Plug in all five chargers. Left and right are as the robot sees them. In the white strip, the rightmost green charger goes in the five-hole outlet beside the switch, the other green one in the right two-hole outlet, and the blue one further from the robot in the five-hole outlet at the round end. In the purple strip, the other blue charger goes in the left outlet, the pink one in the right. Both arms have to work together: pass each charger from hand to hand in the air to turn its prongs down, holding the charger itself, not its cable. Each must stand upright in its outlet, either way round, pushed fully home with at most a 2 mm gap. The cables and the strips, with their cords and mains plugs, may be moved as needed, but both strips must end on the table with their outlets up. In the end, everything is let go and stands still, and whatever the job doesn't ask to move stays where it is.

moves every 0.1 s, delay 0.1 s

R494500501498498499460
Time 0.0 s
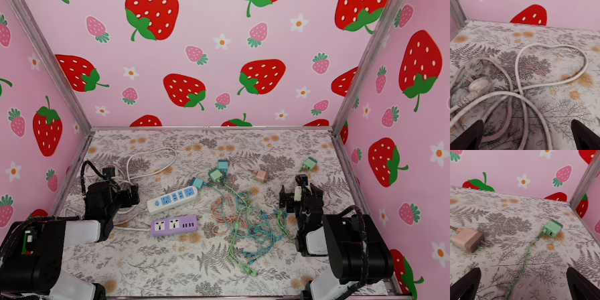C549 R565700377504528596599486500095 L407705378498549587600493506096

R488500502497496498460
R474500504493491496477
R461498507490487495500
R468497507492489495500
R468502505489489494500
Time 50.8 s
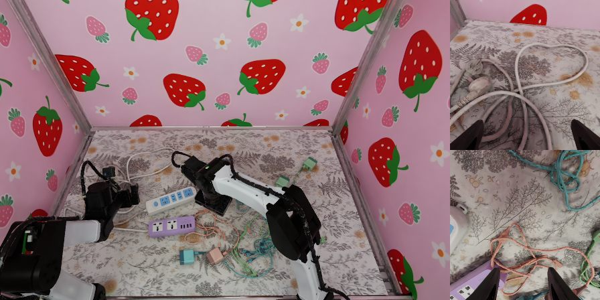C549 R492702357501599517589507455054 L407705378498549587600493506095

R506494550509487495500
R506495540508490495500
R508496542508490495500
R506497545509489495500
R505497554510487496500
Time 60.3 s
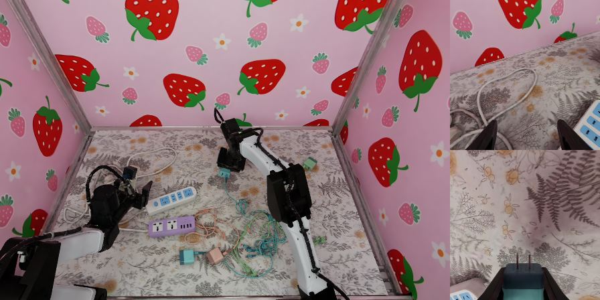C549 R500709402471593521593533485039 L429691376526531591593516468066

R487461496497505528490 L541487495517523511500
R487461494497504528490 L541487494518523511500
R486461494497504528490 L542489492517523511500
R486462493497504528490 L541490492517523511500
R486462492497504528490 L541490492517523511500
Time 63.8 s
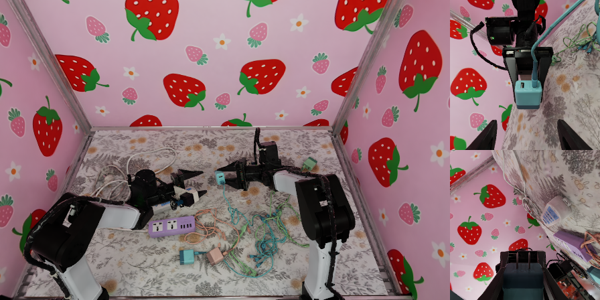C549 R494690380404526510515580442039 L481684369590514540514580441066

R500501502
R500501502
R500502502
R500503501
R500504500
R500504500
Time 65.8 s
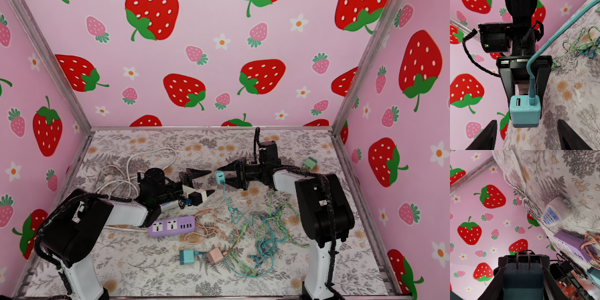C549 R494690381404526510516580442039 L488684370591514538512580442066

L509503508498496500500
L507504507497497500500
L506504507497497500500
L506504507497497500500
L507503507497497500500
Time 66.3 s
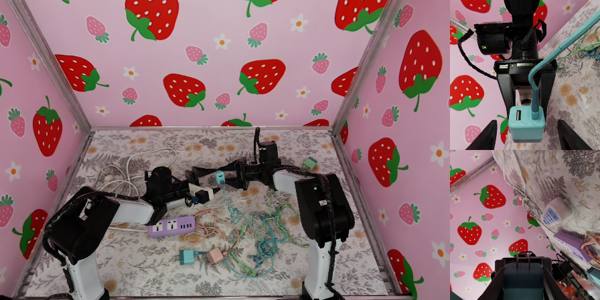C549 R494690381404526510516580442039 L493685372591513539513581442066

L505503506497497500500
L502503504497498500500
L500503503497498500500
L499503503497498500500
L499503503498498500500
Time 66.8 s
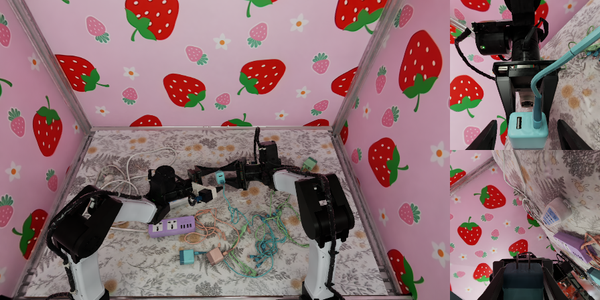C549 R494690381404526510516580442039 L494685373591514539513581442066

L499503503498498500500
L499503502
L499501502
hold
L500500500499500500460
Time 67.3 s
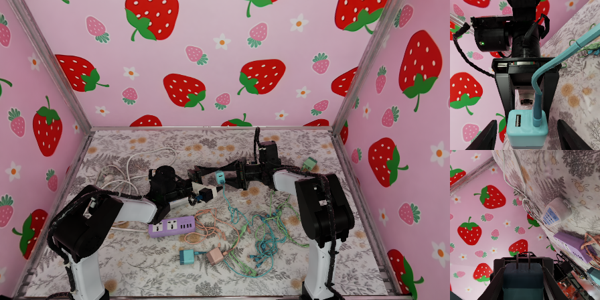C549 R494690381404526510516580442039 L494685374590515541514580441066

L500500500500500500460
L500500500500500500460
L500500500500500500461
L500500500500500500461
L500500500500500500461
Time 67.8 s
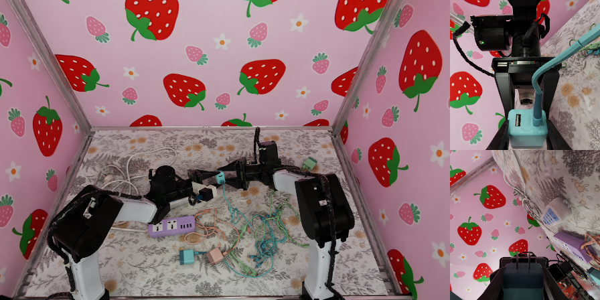C549 R494690381404526510516580442039 L494686374590515541514579441039

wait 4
R500500500500500500517
R500500500500500500517
R500500500500500500516
hold
L500498500
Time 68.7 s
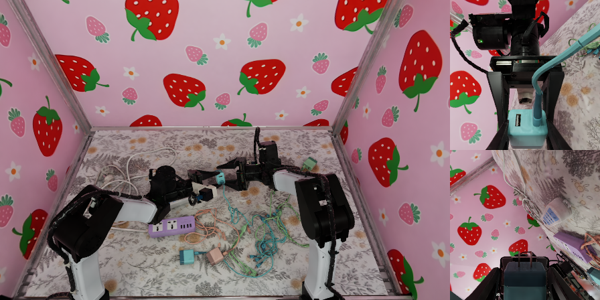C549 R494690381404526510516580442055 L494686374590515541514579440039

L500498500
R507498499 L500498500
R514496498 L500498500
R528493496500500498500 L500498500501499499490
R539490494500500497500 L500498500500498498490
R530486493 L500498500500498498490
R527485494503497493500 L499500499499493495490
R526489494503496488500 L498503498497488493490
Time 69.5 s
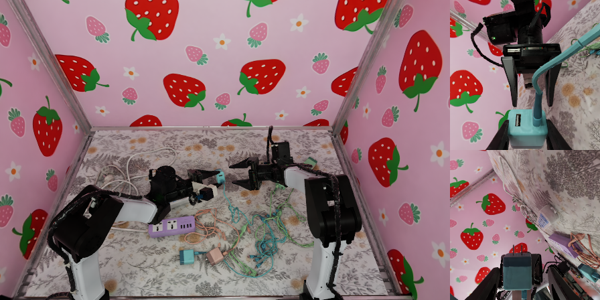C549 R506691383406530514517578440055 L494685374589514543516579441039

R528496495502496481500 L496506498495483490490
R533506495501498476500 L494504500494479487490
R535515494499499472500 L492500504495476485490
R534521493497500470500 L490497506495474484490
R534523494496500469500 L489495507495473483490
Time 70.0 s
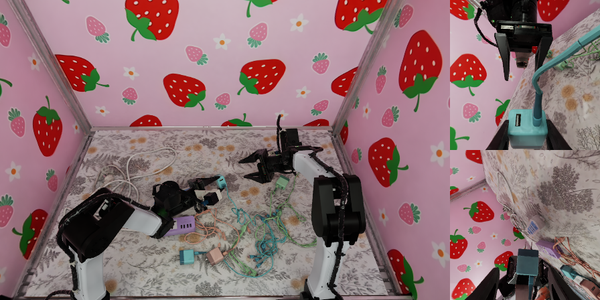C549 R515688386413546515533578447055 L495689372583510555532573439039

R536525495496500469500 L487495507495473483490
R538524497496500469500 L485497507495472483490
R539523497497501469500 L484498506495472484490
R539520498497501469500 L483499505494472484490
R539518498497501469500 L482499505494472484490
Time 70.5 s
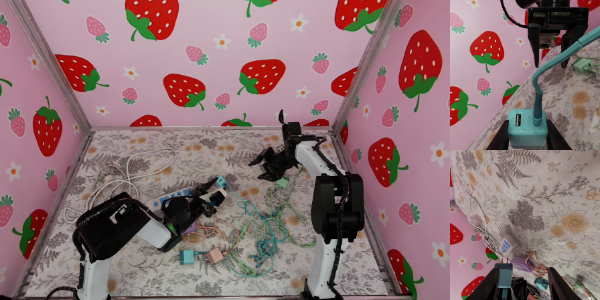C549 R527693388437576517559561448055 L495690372562502578562560449039

R539514499498501468500 L482500505494471483490
R539512498498501468500 L482500506494471483490
R539510497498501468500 L484498506495471483490
R539509497498501468500 L483497506495472483490
R537509497498501468500 L483500505494472484490
